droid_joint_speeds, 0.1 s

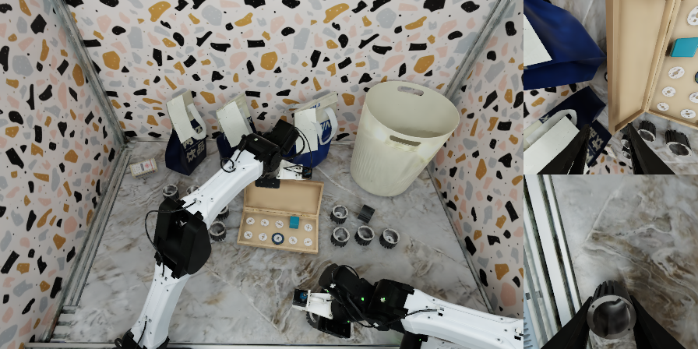R joints 58 61 28 -34 -7 -19, 105 -101 48, 12 40 -91, 98 -21 3, 50. L joints -36 130 129 -62 -15 63, 462 21 166, 50 -5 -86, -86 8 -50, 49. Camera -109 53 868, 63 -1 -78, 0 -100 2

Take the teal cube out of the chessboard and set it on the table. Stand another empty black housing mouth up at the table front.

[0.02, 0.54, -0.01, 0.17, 0.01, 0.01, 0.61, -0.14, 0.05, 0.05, -0.14, 0.21, -0.22, 0.55]
